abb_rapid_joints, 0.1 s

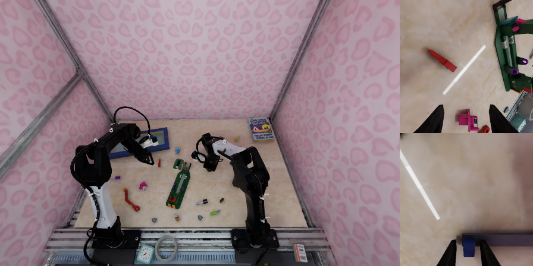R joints 26 117 80 -49 -4 -43, 347 -122 19, 4 9 -99, 93 -36 0, 29. L joints -2 119 94 -76 29 40, 351 209 88, -20 -48 -85, -58 -65 50, 55. Camera -114 -80 884, 64 1 -77, 0 -100 -2
T_ROB_R: MoveAbsJ [26.0,116.6,80.3,-49.0,-3.5,-42.9], vmax, fine, tool0;
T_ROB_R: g_MoveTo 28.9;
T_ROB_L: MoveAbsJ [-2.4,119.3,94.5,-76.2,29.2,40.0], vmax, fine, tool0;
T_ROB_L: g_MoveTo 55.4;

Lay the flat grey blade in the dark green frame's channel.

T_ROB_R: MoveAbsJ [26.2,117.3,82.0,-50.2,-3.7,-42.2], vmax, fine, tool0;
T_ROB_R: g_MoveTo 29.8;
